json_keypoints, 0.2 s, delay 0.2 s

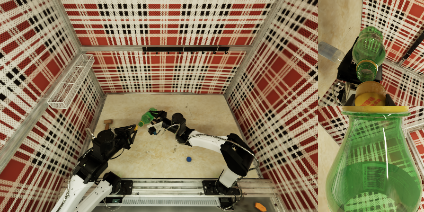R 334 103 250, 52 85 -4, 28 -12 95, 55. L 215 179 303, 81 -49 -32, 42 11 90, 29. Camera -110 53 883, 63 0 -77, 0 -100 0
{"right": {"points": [271.5, 0.2, 255.0, 323.3, 107.3, 214.2, 344.3, 97.9, 286.0]}, "left": {"points": [117.7, 238.8, 340.8, 225.2, 182.2, 324.9, 204.6, 176.6, 280.9]}}

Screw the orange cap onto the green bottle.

{"right": {"points": [271.5, 0.2, 255.2, 328.8, 104.8, 233.2, 338.7, 100.4, 267.0]}, "left": {"points": [123.0, 231.2, 335.9, 224.0, 172.8, 306.3, 215.4, 170.5, 288.4]}}
